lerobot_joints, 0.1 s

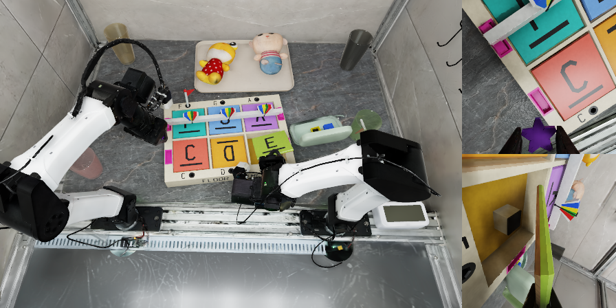R joints 83 86 37 -45 68 -15, 180 -126 106, 91 -15 -39, 41 26 87, 8. L joints -20 66 55 -65 6 4, 205 212 147, 18 -19 -96, -43 -90 10, 28. Camera -197 -1 840, 45 1 -89, 2 -100 1
{"right_j1.pos": 83.0, "right_j2.pos": 85.7, "right_j3.pos": 36.6, "right_j4.pos": -44.6, "right_j5.pos": 67.5, "right_j6.pos": -14.6, "right_grip.pos": 8, "left_j1.pos": -19.9, "left_j2.pos": 65.5, "left_j3.pos": 54.6, "left_j4.pos": -64.8, "left_j5.pos": 6.2, "left_j6.pos": 4.2, "left_grip.pos": 30}

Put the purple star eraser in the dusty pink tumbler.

{"right_j1.pos": 82.1, "right_j2.pos": 85.3, "right_j3.pos": 36.6, "right_j4.pos": -40.2, "right_j5.pos": 68.6, "right_j6.pos": -17.0, "right_grip.pos": 0, "left_j1.pos": -1.1, "left_j2.pos": 63.1, "left_j3.pos": 52.8, "left_j4.pos": -73.7, "left_j5.pos": 5.5, "left_j6.pos": 13.2, "left_grip.pos": 26}
